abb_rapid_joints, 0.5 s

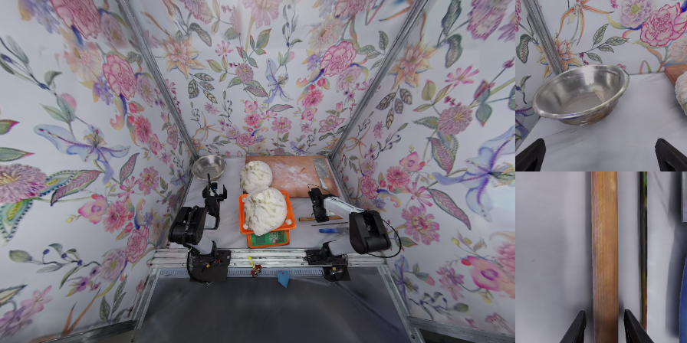R joints 8 85 41 -48 20 97, 210 -328 21, 2 -33 -94, -100 -4 0, 34. L joints -2 91 12 72 -12 10, 368 323 131, 98 16 -9, 14 -97 -20, 93. Camera -127 59 893, 63 0 -78, 0 -100 0
T_ROB_R: MoveAbsJ [8.2,84.6,40.5,-48.3,19.5,96.6], vmax, fine, tool0;
T_ROB_R: g_MoveTo 33.5;
T_ROB_L: MoveAbsJ [-1.8,91.1,12.4,72.2,-11.7,10.2], vmax, fine, tool0;
T_ROB_L: g_MoveTo 93.2;

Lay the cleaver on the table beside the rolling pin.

T_ROB_R: MoveAbsJ [5.7,79.7,55.5,-61.7,19.0,77.3], vmax, fine, tool0;
T_ROB_R: g_MoveTo 45.7;
